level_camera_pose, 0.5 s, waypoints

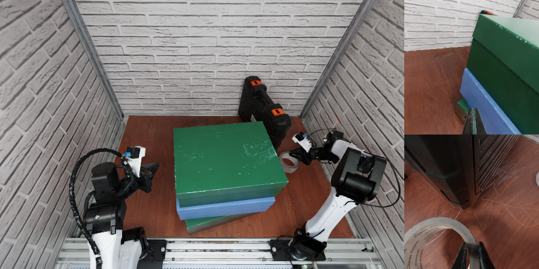R 462 799 531, -57 68 46, 66 5 75, 16. L -159 594 338, 53 34 78, 85 -25 -47, 0. Camera 883, 1 78 63, 100 -1 0
R616700383443568546566505575016 L460648334553534578585475453000

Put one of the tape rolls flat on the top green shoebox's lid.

R616694384444567548566501575008
